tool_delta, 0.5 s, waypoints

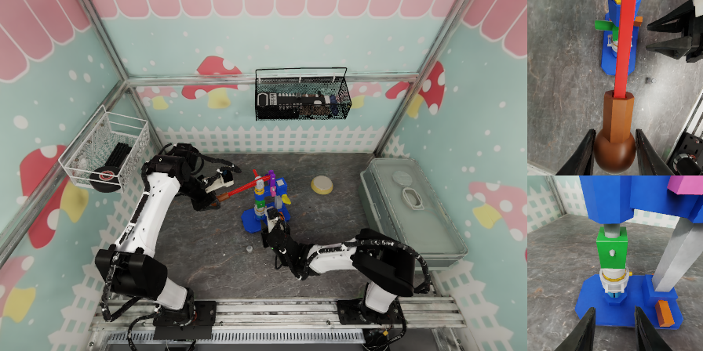R 16 777 404, -35 34 87, 93 1 37, 37. L -165 649 411, 38 91 18, 42 0 -91, 37. Camera 883, 0 78 63, 100 0 0

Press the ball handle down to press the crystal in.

R500500500500500500501 L507499502499503501487
